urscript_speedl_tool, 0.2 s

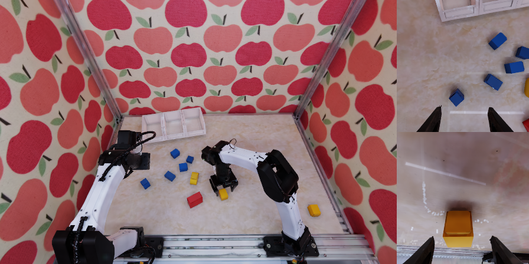R 101 842 342, 11 94 -32, 96 -2 28, 69. L -260 698 419, 0 87 49, 100 0 -1, 56. Camera 883, -2 77 64, 100 2 0

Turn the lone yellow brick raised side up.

speedl(in_tool([0.006, -0.002, 0.022, 0.00, 0.00, 0.00]), a=5) # right
rq_move(67) # right
speedl(in_tool([-0.002, 0.000, 0.000, 0.00, -0.01, 0.00]), a=5) # left
rq_move(103) # left
